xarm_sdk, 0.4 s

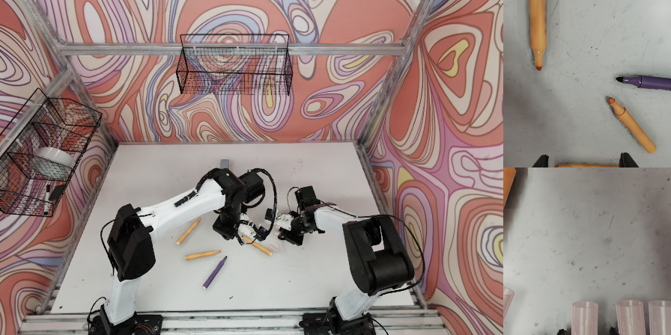R 283 -164 15, 15 47 -87, 95 -30 0, 27. L 247 9 118, 0 7 -100, -90 44 3, 42. Camera -120 -54 878, 63 -1 -77, -1 -100 0
right.set_servo_cartesian([283.1, -164.1, 14.8, -179.9, -29.5, 72.7])
right.set_gripper_position(250)
left.set_servo_cartesian([247.2, 9.4, 118.2, 178.5, 3.6, -115.9])
left.set_gripper_position(387)

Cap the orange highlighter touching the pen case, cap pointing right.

right.set_servo_cartesian([283.1, -164.0, 14.9, -179.9, -29.5, 72.7])
right.set_gripper_position(241)
left.set_servo_cartesian([246.0, -4.8, 120.6, 179.3, 0.0, -117.1])
left.set_gripper_position(398)
